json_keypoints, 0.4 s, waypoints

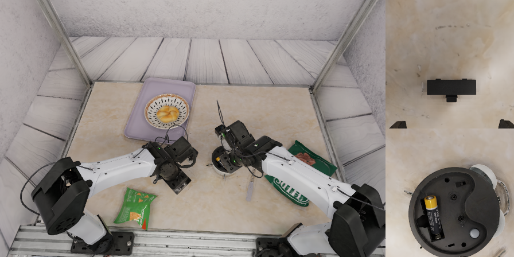R 272 -116 128, 38 15 -91, 55 -83 9, 24. L 214 76 67, 14 -13 -98, -71 -71 -1, 71. Camera -96 -1 867, 55 3 -83, 4 -100 0
{"right": {"points": [227.1, -134.5, 237.8, 260.0, -97.9, 126.1, 284.4, -134.4, 130.1]}, "left": {"points": [197.1, 91.6, 184.8, 182.0, 43.7, 66.7, 246.1, 108.0, 67.4]}}

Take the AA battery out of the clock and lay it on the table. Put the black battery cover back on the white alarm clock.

{"right": {"points": [264.2, -116.3, 228.0, 272.2, -75.7, 113.3, 304.8, -104.4, 113.6]}, "left": {"points": [196.8, 91.6, 184.8, 181.7, 43.3, 66.7, 246.5, 108.3, 67.5]}}
